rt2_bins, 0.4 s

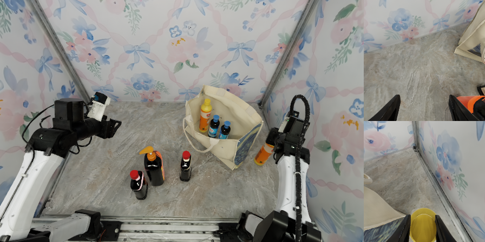R 327 -456 241, 72 -32 -61, -41 -91 -1, 31. L 323 226 326, 75 -29 -59, -37 -93 -2, 65. Camera -112 -52 856, 64 1 -77, 1 -100 0

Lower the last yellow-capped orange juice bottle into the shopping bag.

0 130 128 161 124 122 130 255 128 128 128 128 128 128 76
